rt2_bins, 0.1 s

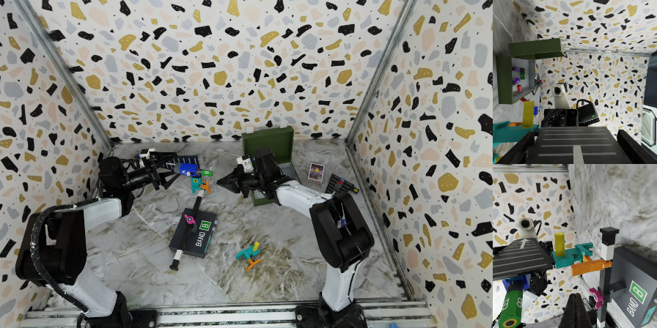R 380 19 191, 21 92 -33, -13 -31 -94, 0. L 415 166 249, 47 -88 0, 7 4 100, 77. Camera -119 -55 884, 64 -2 -77, -3 -100 0

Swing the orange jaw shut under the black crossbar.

0 128 128 128 128 127 128 255 128 128 128 128 128 128 158
